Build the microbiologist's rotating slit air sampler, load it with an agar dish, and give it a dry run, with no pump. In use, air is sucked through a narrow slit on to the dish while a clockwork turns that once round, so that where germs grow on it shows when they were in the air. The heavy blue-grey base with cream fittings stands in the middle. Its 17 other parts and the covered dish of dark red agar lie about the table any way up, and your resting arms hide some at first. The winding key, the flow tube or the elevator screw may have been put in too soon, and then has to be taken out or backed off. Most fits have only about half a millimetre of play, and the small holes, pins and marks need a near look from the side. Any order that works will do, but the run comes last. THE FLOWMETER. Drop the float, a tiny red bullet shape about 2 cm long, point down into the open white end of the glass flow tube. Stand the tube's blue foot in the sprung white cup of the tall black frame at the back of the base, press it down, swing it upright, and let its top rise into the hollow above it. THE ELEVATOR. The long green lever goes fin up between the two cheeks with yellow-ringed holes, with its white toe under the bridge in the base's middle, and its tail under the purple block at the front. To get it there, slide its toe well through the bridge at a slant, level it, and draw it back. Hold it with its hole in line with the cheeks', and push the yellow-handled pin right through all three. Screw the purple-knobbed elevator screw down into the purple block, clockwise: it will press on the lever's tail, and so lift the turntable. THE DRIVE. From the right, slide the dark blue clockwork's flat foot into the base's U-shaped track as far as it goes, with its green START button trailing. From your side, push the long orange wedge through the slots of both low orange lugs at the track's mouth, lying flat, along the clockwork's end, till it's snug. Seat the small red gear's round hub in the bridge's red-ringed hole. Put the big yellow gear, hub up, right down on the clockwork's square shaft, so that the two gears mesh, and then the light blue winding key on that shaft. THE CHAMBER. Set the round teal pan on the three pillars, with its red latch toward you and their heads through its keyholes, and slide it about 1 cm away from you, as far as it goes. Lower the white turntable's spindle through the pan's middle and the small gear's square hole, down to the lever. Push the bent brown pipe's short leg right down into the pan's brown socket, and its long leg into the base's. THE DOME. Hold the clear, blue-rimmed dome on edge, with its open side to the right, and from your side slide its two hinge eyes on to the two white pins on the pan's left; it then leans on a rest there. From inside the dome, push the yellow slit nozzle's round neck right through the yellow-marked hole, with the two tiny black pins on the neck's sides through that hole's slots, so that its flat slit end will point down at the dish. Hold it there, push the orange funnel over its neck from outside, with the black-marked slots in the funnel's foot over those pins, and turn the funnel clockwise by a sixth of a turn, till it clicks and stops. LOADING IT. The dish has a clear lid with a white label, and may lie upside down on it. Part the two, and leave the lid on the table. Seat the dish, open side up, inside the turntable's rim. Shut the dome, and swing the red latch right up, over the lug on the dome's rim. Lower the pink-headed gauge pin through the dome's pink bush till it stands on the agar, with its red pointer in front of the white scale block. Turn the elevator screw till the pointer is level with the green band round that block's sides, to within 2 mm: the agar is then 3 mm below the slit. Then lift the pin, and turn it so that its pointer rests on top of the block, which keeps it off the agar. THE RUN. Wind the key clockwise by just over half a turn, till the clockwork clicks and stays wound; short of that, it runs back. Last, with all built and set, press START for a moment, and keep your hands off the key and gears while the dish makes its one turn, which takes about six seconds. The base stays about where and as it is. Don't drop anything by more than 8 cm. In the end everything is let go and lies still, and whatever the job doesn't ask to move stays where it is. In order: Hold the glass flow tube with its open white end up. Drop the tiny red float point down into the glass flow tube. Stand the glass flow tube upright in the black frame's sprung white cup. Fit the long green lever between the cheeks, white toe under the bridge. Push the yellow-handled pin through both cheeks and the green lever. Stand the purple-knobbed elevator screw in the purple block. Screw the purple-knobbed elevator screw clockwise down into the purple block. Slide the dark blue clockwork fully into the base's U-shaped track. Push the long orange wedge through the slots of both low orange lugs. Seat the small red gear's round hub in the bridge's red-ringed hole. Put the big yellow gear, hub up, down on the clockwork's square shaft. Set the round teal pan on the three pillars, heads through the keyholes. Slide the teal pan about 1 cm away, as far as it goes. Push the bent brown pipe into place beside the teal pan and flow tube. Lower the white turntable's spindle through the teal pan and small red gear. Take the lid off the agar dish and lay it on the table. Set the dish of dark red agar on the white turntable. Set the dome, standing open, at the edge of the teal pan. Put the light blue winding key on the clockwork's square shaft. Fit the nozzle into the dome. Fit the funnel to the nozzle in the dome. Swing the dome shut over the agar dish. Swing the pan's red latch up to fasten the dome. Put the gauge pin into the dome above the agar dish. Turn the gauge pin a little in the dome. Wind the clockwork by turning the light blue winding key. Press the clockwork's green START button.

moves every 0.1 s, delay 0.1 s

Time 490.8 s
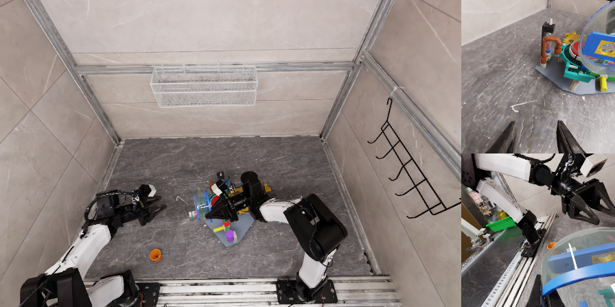C550 R478680325408505460466540585005 L435691344572544554560500420039

R500506502
R500505502
R500505502
R500505502
R500505502
